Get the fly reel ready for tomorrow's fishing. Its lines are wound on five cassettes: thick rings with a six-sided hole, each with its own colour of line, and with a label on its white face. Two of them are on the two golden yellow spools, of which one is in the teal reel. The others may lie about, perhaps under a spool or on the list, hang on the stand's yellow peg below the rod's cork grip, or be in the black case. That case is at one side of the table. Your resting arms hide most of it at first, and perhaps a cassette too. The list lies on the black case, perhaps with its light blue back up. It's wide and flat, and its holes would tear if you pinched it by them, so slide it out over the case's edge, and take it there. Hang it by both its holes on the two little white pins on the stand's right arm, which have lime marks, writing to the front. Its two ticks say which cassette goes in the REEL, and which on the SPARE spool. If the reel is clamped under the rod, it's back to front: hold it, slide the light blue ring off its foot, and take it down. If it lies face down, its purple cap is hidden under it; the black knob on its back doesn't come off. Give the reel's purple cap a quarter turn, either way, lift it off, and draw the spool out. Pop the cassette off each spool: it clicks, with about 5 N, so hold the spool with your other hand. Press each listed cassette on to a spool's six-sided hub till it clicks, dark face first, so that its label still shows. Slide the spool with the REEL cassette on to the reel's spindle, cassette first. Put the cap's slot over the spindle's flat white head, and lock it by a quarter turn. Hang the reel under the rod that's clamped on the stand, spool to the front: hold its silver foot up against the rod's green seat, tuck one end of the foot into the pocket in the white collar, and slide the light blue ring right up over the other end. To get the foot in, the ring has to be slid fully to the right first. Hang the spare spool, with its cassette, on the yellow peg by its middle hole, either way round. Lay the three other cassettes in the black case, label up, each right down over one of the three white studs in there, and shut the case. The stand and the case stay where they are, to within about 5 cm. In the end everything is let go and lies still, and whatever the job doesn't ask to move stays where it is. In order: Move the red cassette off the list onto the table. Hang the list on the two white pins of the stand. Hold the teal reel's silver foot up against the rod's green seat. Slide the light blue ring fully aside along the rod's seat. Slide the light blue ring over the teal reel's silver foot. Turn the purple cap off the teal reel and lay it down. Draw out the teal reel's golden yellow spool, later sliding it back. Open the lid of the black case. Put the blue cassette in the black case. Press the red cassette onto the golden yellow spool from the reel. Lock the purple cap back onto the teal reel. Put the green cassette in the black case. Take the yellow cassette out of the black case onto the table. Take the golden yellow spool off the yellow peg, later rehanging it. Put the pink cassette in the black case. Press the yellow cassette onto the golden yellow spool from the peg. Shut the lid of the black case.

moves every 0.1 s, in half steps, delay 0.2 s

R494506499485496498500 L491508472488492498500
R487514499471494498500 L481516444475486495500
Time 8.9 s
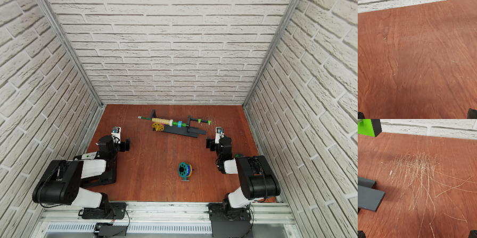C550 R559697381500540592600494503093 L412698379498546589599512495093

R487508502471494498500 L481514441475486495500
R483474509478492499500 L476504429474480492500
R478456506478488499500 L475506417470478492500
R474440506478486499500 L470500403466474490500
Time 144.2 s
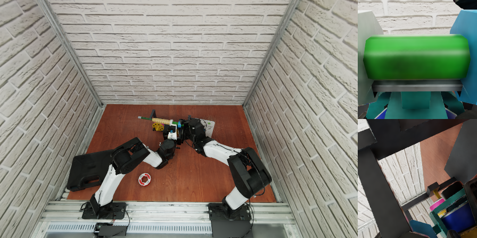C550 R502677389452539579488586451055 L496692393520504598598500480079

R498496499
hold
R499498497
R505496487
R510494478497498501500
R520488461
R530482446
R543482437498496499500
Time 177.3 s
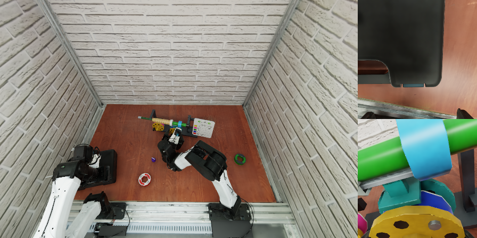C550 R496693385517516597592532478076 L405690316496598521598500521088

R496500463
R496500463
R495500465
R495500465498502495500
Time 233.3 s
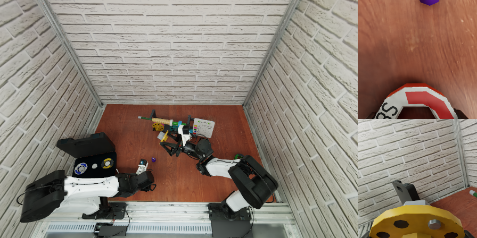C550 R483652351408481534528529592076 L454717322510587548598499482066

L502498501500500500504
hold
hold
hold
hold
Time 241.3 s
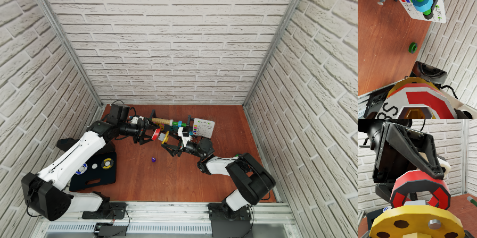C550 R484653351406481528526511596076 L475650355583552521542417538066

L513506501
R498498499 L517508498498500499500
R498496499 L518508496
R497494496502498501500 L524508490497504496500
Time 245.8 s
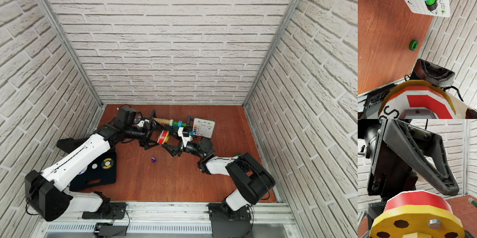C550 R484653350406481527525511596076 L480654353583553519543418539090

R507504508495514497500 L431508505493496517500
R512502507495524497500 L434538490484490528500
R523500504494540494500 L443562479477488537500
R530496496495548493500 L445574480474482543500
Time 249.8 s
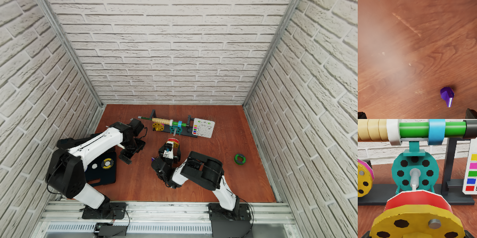C550 R493693364520509598598502480076 L442695346501600500551500586090

R494502503
R494502503
hold
hold
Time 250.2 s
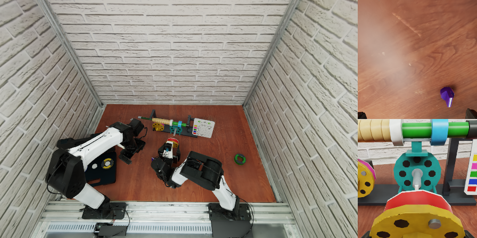C550 R492693365519509598598501480076 L442695346501600500551500586090

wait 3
R502498505
R500496512
R502496517
R501496519
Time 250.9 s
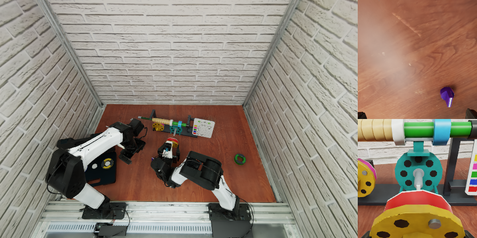C550 R492693365519509598598501480076 L442695346501600500551499586090

R501496519
R502496517
R502496517503500499500
R503496515
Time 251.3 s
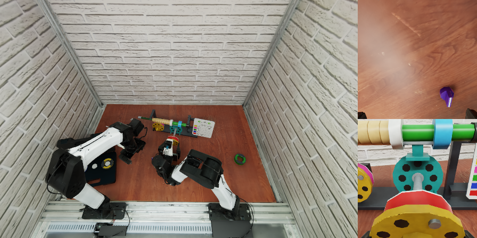C550 R493693369520509597598501480076 L442695346501600500551499586090

R502498513
R499494506
R498494503
R497496501
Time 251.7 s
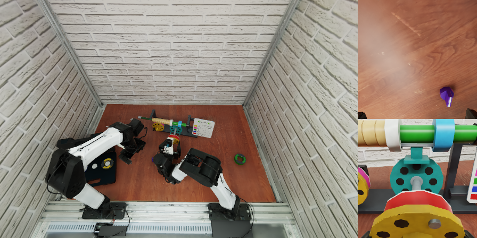C550 R493693371521509597598500479076 L442695346501600500551499586090

R497496501
hold
hold
hold
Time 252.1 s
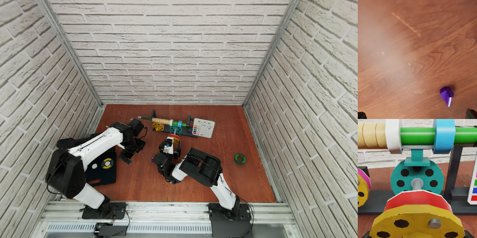C550 R493693371520508598598500480076 L442695346501600500551499586090

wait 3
R501498503
R500498504
R500498509
R502500513
R503502515
R504506514
R502508513
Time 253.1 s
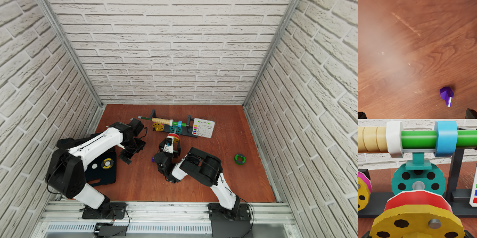C550 R493692373520508598598501479076 L442695346501600500551499586090

R502508513
R501508514
R501508514
R500506516
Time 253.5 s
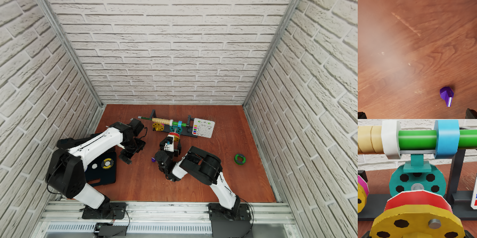C550 R494693375521508598598501479076 L442695346501600500551499586090

R502506517
R499504513
R501504514
R501502514
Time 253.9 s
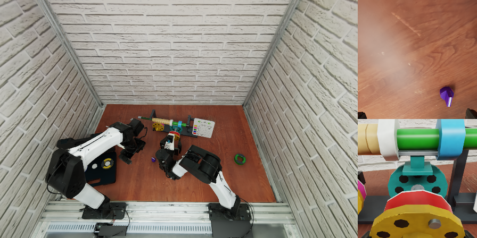C550 R494693377521508597598501479076 L442695346501600500551499586090

R501502514
R502500517
R502500517
R502500517
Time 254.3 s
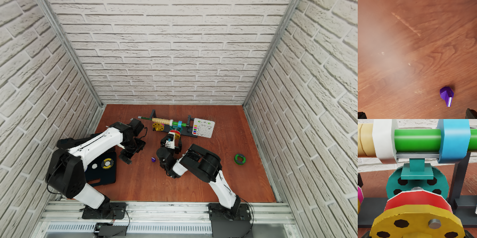C550 R495693379521508598598501479076 L442695346501600500551499586090

R502500517
R502500517
R500500516
R502500517
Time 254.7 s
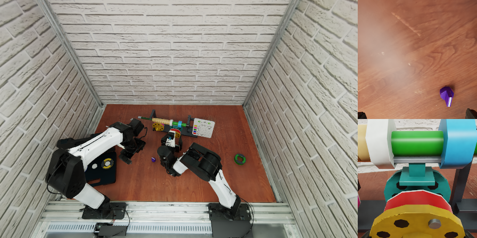C550 R496693382520509598598501479076 L442695346501600500551499586090

R502498517
R502500517
R502498517
R502498517
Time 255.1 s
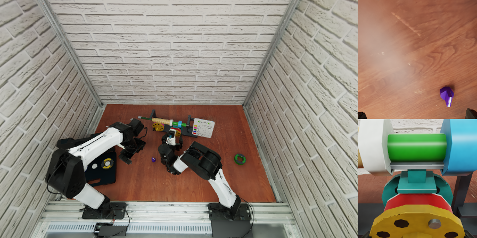C550 R496693384520509598598501480076 L442695346501600500551499586090

R503498515
R501498510
R502500505
R499500502
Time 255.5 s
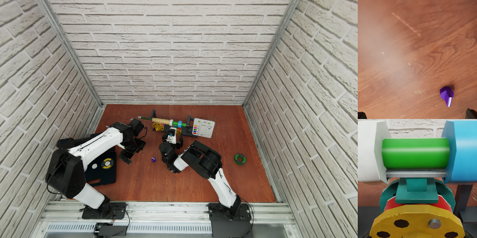C550 R497693386520509598598501480076 L442695346501600500551499586090

hold
R499500502500500500518 L500500500500500500494
R499500502500500500518 L500500500500500500494
R499500502500500500512 L500500500500500500488
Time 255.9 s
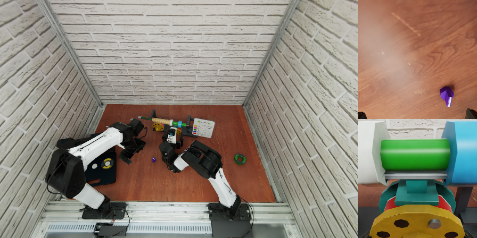C550 R497692387520509598598501480080 L442695346501600500551499586088

R503506499 L500500500500500500488
R503508499 L500500500500500500488
R503508499 L500500500500500500488
R503508499 L500500500499500502488
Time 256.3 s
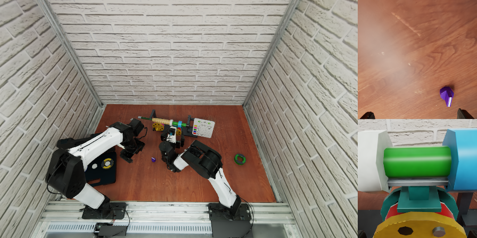C550 R496692387520508598598502480092 L442695346501600500551499586071

R501508498 L500500500500500500488
R501508498 L500500500500500500488
R501508498 L500498500502500501488
R501508498 L500500500502500501488
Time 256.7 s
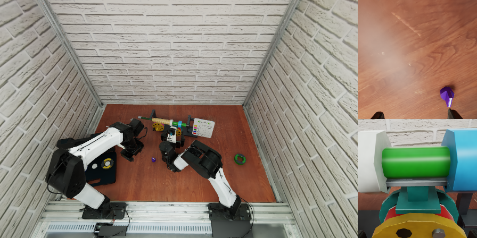C550 R496692387520508598598502480092 L442695346501600500551500586053

R501508498 L500500500502500501488
R501506498 L500500500502500501488
R501504498 L500500500502500501488
R501504498 L499498502502500501491
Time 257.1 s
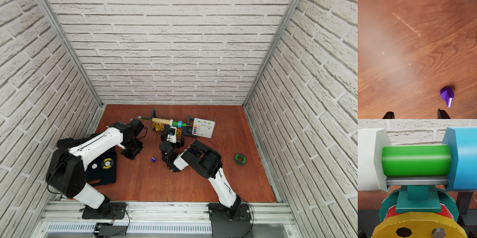C550 R496692387520508598598502480092 L442695346501600500551500586035

R501504498 L498500499
hold
hold
hold
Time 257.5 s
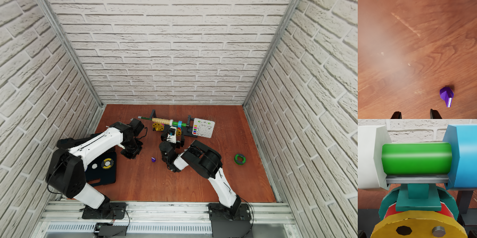C550 R497692387520508598598501480092 L442695346501600500551499586026

hold
R503500499
R502500488500502500500 L500498500
R499498477502504501500 L501498503500498500500
